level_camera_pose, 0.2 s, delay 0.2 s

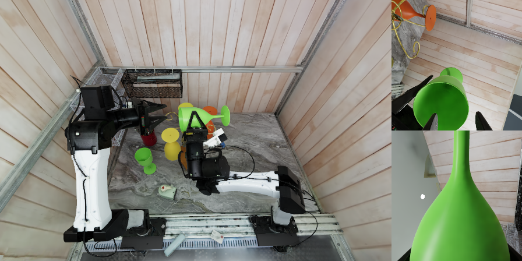R -13 402 379, -9 -40 91, -22 90 37, 77. L -109 371 380, 82 27 51, 8 -93 37, 36. Camera 882, 0 78 63, 100 0 0
R497601345491460591478590537077 L473593345582527551508407537036

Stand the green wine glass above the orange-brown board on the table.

R492602349490463592481592535067 L475588345584520550503406533036
